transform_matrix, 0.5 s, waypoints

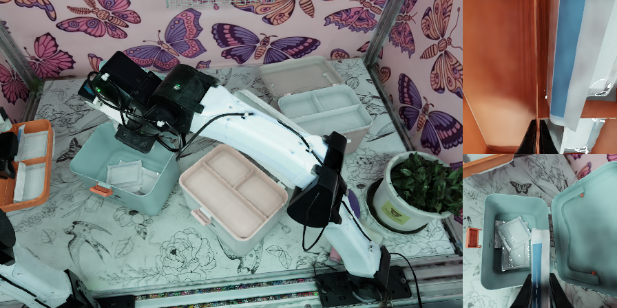R 301 155 267, 51 41 -76, 82 -49 28, 14. L 260 429 196, -1 0 -100, 14 -99 0, 2. Camera -128 5 782, 55 -6 -83, -10 -99 0
right matrix: 0.255 0.824 0.505 0.301 0.769 -0.490 0.411 0.155 0.586 0.284 -0.759 0.267; gripper: 0.014
left matrix: 0.990 0.140 -0.013 0.260 0.140 -0.990 0.002 0.429 -0.013 -0.004 -1.000 0.196; gripper: 0.002

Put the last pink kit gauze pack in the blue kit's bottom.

right matrix: 0.258 0.818 0.514 0.305 0.763 -0.498 0.411 0.158 0.593 0.286 -0.753 0.264; gripper: 0.000
left matrix: 0.990 0.142 -0.012 0.261 0.142 -0.990 0.002 0.429 -0.012 -0.004 -1.000 0.196; gripper: 0.000
